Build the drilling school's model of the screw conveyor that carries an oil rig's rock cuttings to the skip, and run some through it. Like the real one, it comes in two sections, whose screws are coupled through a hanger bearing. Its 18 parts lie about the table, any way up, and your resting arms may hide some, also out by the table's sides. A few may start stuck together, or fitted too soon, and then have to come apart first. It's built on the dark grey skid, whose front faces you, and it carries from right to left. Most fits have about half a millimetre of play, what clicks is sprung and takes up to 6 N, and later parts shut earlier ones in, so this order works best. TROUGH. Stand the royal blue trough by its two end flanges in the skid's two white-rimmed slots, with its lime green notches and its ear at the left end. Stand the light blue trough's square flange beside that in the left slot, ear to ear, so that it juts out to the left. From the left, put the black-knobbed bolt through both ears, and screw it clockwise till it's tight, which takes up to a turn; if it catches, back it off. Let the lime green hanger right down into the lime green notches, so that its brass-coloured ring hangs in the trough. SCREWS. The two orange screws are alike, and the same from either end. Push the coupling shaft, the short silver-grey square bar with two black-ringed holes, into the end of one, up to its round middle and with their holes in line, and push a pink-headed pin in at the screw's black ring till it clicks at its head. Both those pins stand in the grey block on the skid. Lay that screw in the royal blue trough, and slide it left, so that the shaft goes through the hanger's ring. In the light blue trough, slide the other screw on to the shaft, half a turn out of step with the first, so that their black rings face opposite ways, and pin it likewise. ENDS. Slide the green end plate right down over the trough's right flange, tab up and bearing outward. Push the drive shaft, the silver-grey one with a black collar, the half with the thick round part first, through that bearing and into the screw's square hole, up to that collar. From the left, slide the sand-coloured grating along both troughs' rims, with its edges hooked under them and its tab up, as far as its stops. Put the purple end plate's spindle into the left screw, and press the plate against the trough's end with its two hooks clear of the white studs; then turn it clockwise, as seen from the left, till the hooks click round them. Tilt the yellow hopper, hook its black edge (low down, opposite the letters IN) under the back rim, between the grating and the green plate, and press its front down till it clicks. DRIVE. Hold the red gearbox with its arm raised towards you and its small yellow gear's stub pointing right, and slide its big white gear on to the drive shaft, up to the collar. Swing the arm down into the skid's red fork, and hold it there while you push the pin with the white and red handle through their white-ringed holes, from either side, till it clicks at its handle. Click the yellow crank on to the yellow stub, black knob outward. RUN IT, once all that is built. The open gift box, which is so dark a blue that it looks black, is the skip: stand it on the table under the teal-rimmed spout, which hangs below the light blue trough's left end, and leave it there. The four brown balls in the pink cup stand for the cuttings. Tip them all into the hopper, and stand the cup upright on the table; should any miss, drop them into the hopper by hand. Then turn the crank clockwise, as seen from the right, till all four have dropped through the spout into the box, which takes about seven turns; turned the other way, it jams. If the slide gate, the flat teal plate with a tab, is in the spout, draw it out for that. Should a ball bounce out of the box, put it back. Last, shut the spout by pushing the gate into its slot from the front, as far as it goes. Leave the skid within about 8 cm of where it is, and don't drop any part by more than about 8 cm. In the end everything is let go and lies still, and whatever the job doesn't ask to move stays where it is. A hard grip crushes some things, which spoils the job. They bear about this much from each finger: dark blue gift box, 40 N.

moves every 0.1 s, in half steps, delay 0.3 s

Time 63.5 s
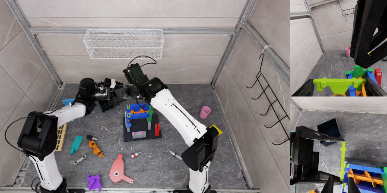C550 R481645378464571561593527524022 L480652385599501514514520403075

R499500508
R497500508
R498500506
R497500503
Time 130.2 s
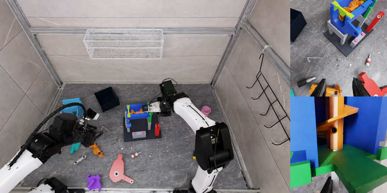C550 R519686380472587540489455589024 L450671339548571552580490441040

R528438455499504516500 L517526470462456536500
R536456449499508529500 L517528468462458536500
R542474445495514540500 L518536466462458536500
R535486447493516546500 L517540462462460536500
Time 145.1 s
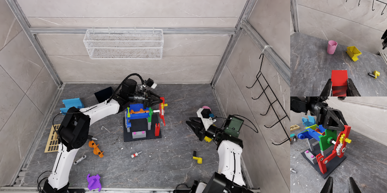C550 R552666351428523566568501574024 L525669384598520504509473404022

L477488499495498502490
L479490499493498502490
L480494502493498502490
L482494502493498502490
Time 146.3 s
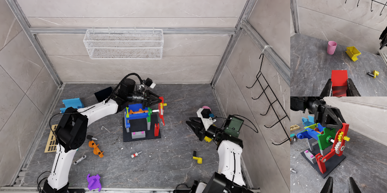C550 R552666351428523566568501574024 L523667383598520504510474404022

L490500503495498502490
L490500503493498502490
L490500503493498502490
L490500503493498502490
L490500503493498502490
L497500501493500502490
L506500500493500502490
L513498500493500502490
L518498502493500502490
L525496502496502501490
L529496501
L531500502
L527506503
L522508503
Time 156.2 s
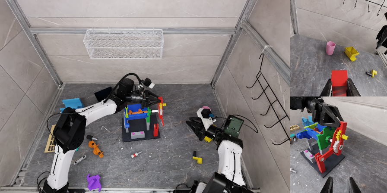C550 R552666351428523566568501574024 L522666382598519503508475404022

L487510508492498504490
L487510508492498504490
L487510508492498504490
L493510508492498504490
L500512506492498504490
L502512507492498504490
L506512508492498504490
L509510510492498504490
L510512508494498504490
L509514510495498502490
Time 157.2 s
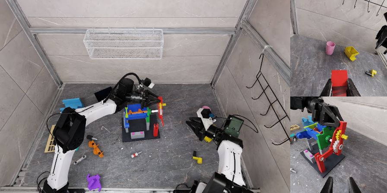C550 R552666351428523566568501574024 L522666382598519503508474404022

L510514508
L510514508
L509514510
L509514510
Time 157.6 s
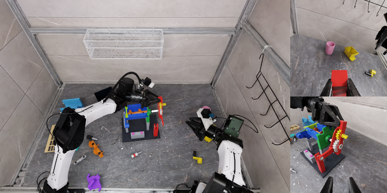C550 R552666351428523566568501574024 L522665382598519503508474404022

L508516507
L508518507
L509518505
L509514503
L508506501
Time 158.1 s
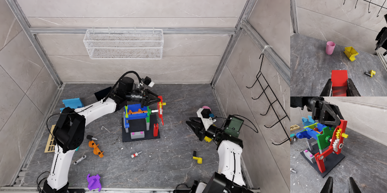C550 R552666351428523566568501574024 L522665383598520503509472404022

L509498499
L509498499
L507498498
L504500499
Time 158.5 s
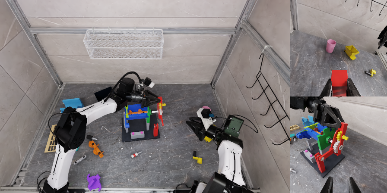C550 R552666351428523566568501574024 L522667383598521503509470405022

hold
hold
hold
hold
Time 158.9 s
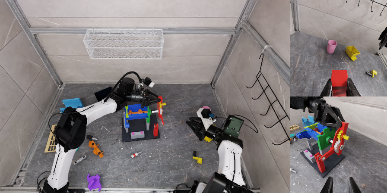C550 R552666351428523566568501574024 L522667384598521504510471405022

hold
hold
hold
hold
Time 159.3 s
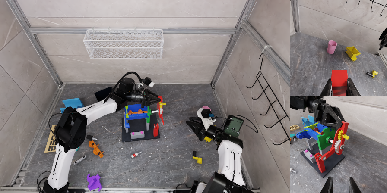C550 R552666351428523566568501574024 L522667384598520504510472405022

hold
L499502496
L500500494
L496502494
L491502495
L489502496
L485500495
L482496496
L480498495
L483496494
L483496494
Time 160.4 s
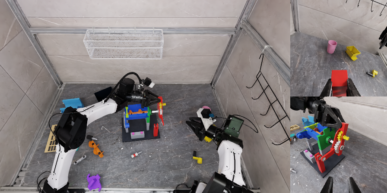C550 R552666351428523566568501574024 L522667384598520504510472405022

L483496494
L483496494
L483496494
L483496494
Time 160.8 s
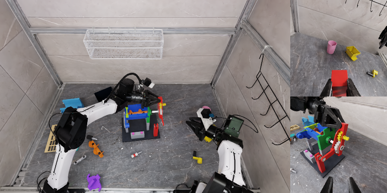C550 R552666351428523566568501574024 L522667384598519504509472404022

L483496494
L485496499
L487498502
L494500500
hold
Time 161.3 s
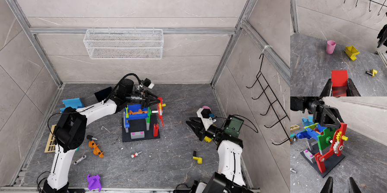C550 R552666351428523566568501574024 L521667383598519503508473404022

hold
hold
hold
L496500501497500503490
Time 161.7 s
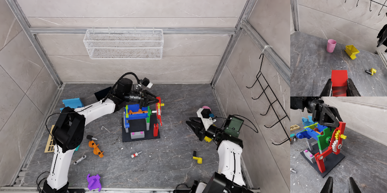C550 R552666351428523566568501574024 L520667383598520503509472405022

L489500501494500506490
L483500501494500506490
L478500501494500504490
L479500499
L479500499
L484500499
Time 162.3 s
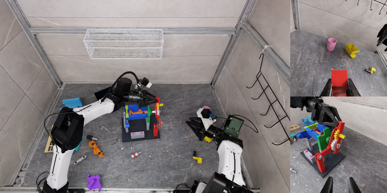C550 R552666351428523566568501574024 L518667383597522503510471405022

L484500499
L482500498
L484500499
L489500501
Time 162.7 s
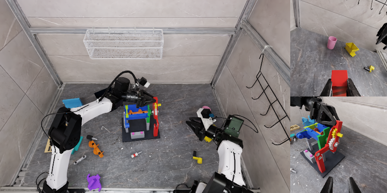C550 R552666351428523566568501574024 L515667383597523503511469406022

L496500501
hold
hold
hold
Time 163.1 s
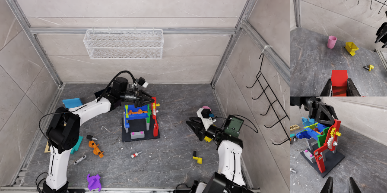C550 R552666351428523566568501574024 L513667383597523503511469405022

hold
hold
hold
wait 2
L503500497506500500490
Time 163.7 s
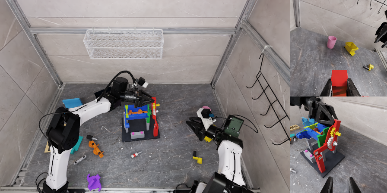C550 R552666351428523566568501574024 L513667383597523503510470405022

L507496492515500501490
L508496490520498503490
L508496488522498503490
L508496488524496504490
L506498487526496505490
L507498486528498505490
L507498486528498503490
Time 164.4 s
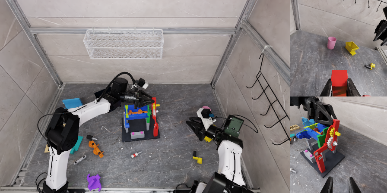C550 R552666351428523566568501574024 L513666381597523504509476403022

L509500486528498503490
L509498486528498503490
L510498484526498505490
L510498484526498505490
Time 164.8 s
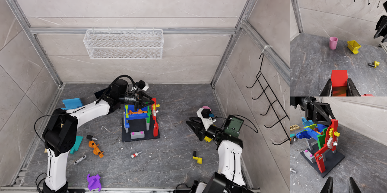C550 R552666351428523566568501574024 L513666380597523506510485402022

L508500488520498505490
L507500492514498503490
L508500494509498503490
L508500496508498503490
